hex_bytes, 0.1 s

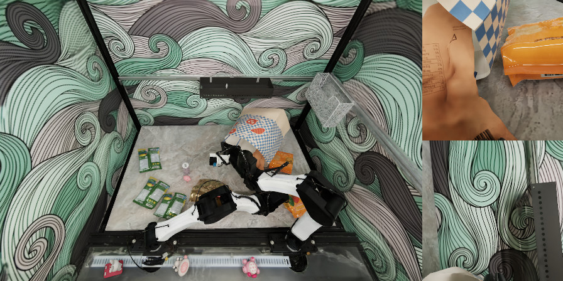R 63 645 534, -47 5 88, 8 -99 10, 3. L 304 844 451, 21 31 93, 96 11 -26, 6. Camera 887, 0 76 65, 100 0 0

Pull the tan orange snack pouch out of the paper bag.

7F97F8803800800800FFF7E78118017E47E97D5F24
